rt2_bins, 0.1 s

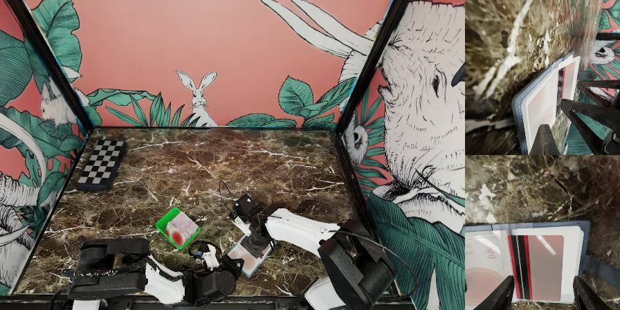R 199 -166 31, 16 -2 -99, 73 -67 13, 60. L 136 -107 20, 62 -59 -52, 38 -34 86, 0. Camera -128 -75 881, 63 -1 -77, 0 -100 1

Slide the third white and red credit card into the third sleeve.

0 128 128 127 130 130 128 92 128 128 128 128 128 128 255
